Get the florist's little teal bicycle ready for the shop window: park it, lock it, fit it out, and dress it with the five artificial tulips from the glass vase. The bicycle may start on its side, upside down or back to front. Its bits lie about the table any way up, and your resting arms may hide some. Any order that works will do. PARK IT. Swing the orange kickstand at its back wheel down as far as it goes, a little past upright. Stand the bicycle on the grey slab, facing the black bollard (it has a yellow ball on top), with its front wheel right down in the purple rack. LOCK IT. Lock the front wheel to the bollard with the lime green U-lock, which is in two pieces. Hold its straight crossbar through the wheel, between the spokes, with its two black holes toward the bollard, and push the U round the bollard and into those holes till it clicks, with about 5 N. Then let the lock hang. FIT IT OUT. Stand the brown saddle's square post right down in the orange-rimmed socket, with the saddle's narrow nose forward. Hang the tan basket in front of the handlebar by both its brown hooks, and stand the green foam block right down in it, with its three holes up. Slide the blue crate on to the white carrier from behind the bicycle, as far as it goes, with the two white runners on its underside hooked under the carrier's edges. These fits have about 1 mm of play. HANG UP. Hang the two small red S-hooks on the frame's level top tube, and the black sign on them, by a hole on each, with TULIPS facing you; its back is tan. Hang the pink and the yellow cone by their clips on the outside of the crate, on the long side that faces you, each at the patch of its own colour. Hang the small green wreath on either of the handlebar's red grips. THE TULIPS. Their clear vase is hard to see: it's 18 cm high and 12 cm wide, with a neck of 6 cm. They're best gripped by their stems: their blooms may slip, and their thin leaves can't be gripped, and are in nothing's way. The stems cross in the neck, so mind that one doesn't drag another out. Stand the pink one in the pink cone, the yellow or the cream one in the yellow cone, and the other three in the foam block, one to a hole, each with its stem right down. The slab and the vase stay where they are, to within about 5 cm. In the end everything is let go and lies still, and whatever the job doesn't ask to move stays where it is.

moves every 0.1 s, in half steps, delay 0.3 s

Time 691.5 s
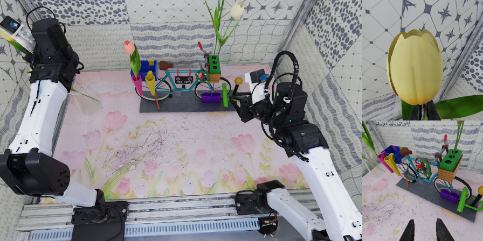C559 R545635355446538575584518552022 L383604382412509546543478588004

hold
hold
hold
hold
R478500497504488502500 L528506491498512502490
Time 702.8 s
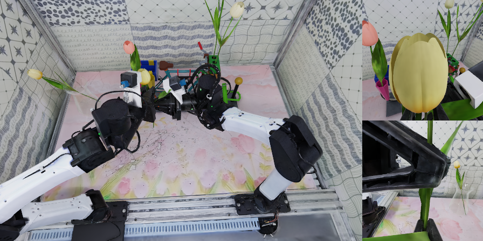C559 R476636348400498491491500600003 L479619349530513595595493471018

L483516473494494508500
L485522477494494508500
L485520481494494508500
L485518483496494506500
L487518485496494506500
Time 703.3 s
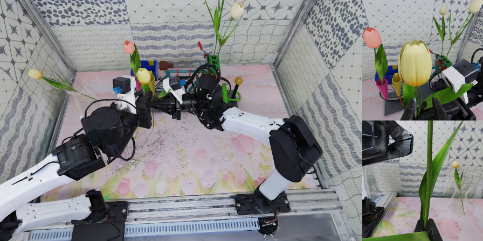C559 R476636349400498492492500600003 L478615342532511594595492469018

L489518485496496506500
L491520488496496506500
L492522492496496506500
L494522498496496508500
L496524500494496508500
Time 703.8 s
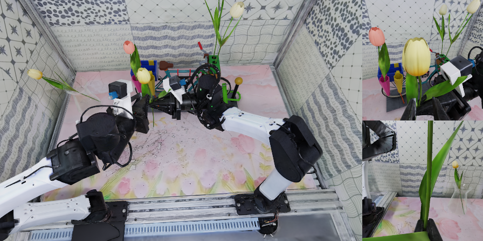C559 R476636349400498492492500600003 L477615338532511594595492469018

L498526500494496508500
L498524502496496506500
L498520502496496506500
L500518502496498506500
L500518500496498506500
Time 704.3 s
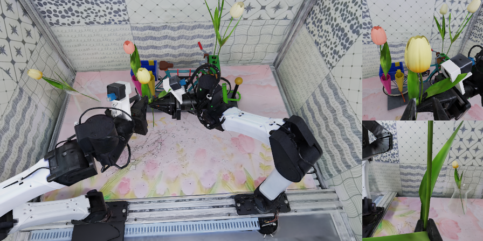C559 R476636349400498492492500600003 L476615337531511594595492470018

L502514500
L502510500
L502506502
L502504500
hold
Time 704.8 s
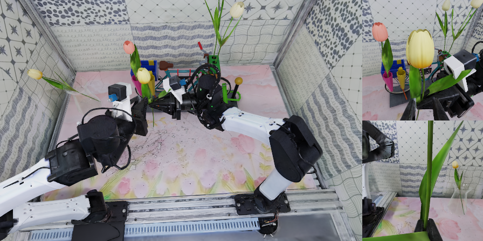C559 R476636349400497492492500600003 L475617338530513595595493471018

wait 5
R501486510502510496498 L477508517500496502500
R501472522504520492498 L452518534496492504500
R502458532505530490498 L434522545496490504500
R508434538507534490498 L426518538494494504500
R516420545507538490498 L432520529494500504500
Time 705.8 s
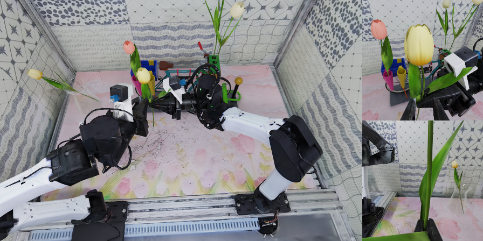C559 R475636349400498494494500600003 L474619339528515595596494473018

R519418551505540490498 L437524525492502506500
R519424557501540490498 L439528519492504506500
R517434561497538490498 L439528513492504504500
R517436565494538492498 L440526507492504504500
R513458551494530492498 L464516502496508502500
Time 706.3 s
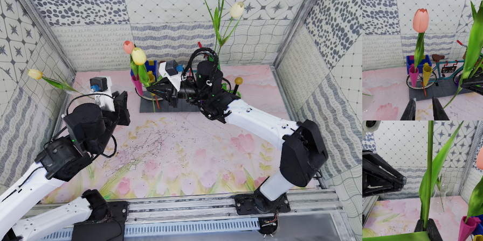C559 R475623358401502513513495599003 L456624348514520597599495487018

R507472558490530492498 L462516496496506500500
R501486568486532491498 L452520494494504500500
R496478578486536491498 L432522493494500500500
R494478572486534495498 L431520484496500498500
R495480562486532497498 L439522477496502496500
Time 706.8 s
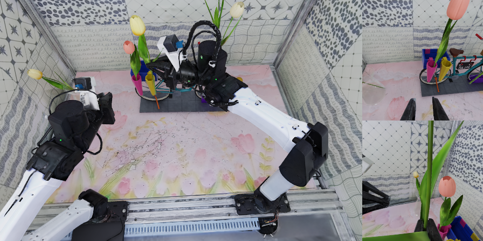C559 R477608367405502532531494595003 L442629351508525596600495493018

R491486556486528497498 L445524473496504496500
R487496549486524497498 L448520467498502494500
R488502543486522497498 L450520463498502494500
R490508536486520499498 L456516462500504494500
R493508526488514499498 L477510473500508496500
